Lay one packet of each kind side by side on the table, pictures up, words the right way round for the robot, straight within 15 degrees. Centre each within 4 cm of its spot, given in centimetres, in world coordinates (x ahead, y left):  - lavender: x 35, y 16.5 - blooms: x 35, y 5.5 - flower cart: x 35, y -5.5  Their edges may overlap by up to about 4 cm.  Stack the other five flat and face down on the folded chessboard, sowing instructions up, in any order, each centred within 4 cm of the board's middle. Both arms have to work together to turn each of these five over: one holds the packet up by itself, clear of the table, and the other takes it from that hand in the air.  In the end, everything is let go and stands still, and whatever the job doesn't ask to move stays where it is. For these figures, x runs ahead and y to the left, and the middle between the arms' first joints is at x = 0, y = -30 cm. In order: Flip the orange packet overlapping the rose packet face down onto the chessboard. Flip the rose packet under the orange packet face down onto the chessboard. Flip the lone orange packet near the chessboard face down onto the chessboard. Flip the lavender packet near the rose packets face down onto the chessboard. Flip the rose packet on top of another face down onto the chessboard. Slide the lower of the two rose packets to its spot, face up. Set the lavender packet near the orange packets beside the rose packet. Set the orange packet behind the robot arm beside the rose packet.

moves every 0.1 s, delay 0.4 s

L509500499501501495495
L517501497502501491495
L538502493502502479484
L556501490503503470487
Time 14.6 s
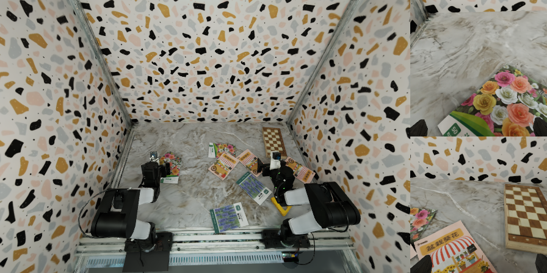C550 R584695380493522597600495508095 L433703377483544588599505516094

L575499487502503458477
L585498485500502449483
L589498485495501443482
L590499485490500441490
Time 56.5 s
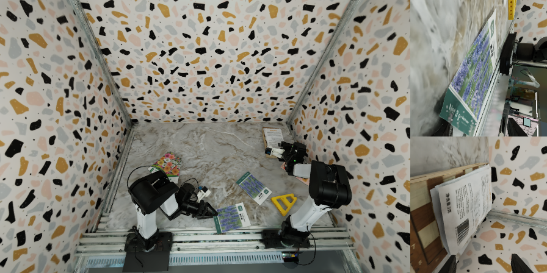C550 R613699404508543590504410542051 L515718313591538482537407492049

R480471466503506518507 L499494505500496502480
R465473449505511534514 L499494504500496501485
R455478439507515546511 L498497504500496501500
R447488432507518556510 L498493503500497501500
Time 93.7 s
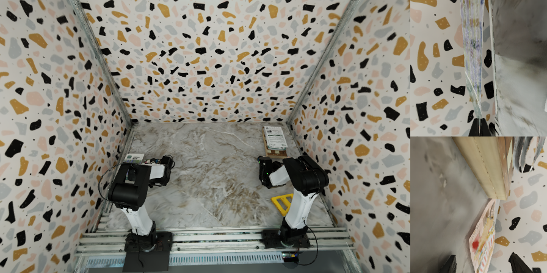C550 R612718380573538556530408524051 L406705353408536514536593494001

R501508496495500500500
R501508496495500500500
R500508496495500500500
R500508496496500500500
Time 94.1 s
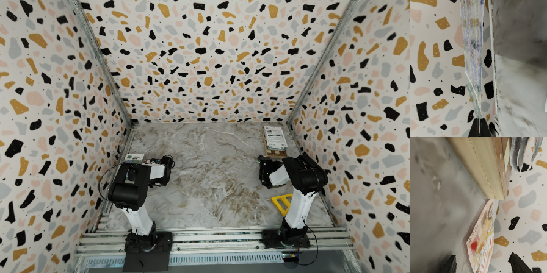C550 R612718380574537556530407522051 L406705353408536514536593494001

R500507497496500500500
R500507497496499501500
R500507496496499501500
R500507496496499501500
R500507496496499501500
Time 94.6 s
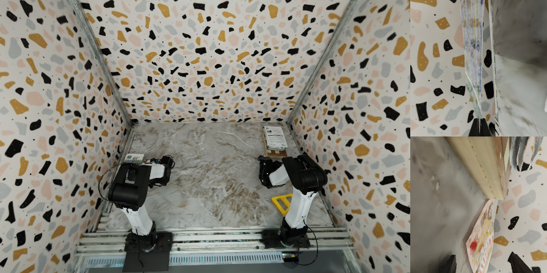C550 R613718381574537556530407522051 L406705353408537514536593494001

R500507497496499501500
R500507496496499501500
R500506496496499501500 L498500499499501498514
R500505496496499501500 L496501498497502496507
R503507499496499501500 L491502497496507491512
R506509501496499501500 L486503496495511487507
R512509506496499501500 L483504499495521482524
R515509509496499501500 L484505508496529480518
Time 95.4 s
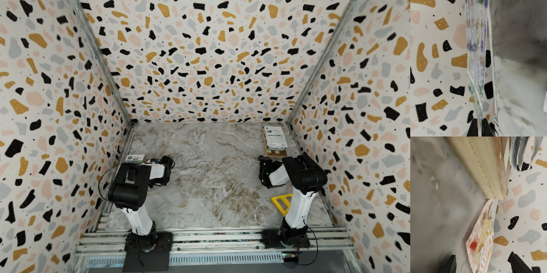C550 R613718381574537556530407522051 L406706354409538515537592493010

R516508511496498501500 L487506516500539481521
R515508511496497501500 L491505525503546484513
R509508508495496501500 L495503530508551490511
R503507505495496501500 L497499533512554495505
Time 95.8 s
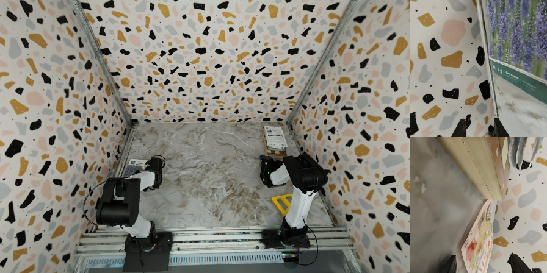C550 R616718383576536555530407521050 L399707347418553521551585484033

R498505502495496501476 L499495533516557504500
R497502500496497501476 L499490531519558510500
R497496501498498501468 L503486528520556517500
R498488502501499500480 L505482525522553521500
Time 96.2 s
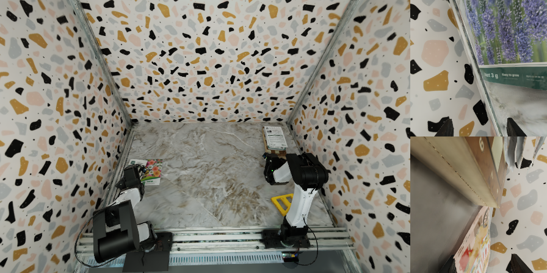C550 R621718385575537554530407523045 L391712347442566549556575465050

R499484503503500499485 L509477522521544522500
R499483503503500499500 L510476518518536520500
R498475504504500499500 L511476515514525516500
R497467504505500499500 L511481511511517511500
